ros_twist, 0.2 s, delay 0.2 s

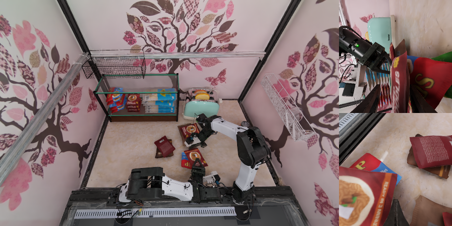R 252 -70 85, -31 59 -74, 88 48 1, 0. L 150 -92 104, 96 -16 -24, -23 6 -97, 47. Camera -123 61 883, 64 0 -77, -2 -100 -1

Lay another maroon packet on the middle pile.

right_twist: {linear: {x: 0.001, y: -0.002, z: 0.002}, angular: {x: 0.00, y: 0.00, z: 0.00}}
right_gripper: {position: 0.000}
left_twist: {linear: {x: 0.000, y: 0.000, z: 0.000}, angular: {x: 0.00, y: 0.00, z: 0.00}}
left_gripper: {position: 0.047}
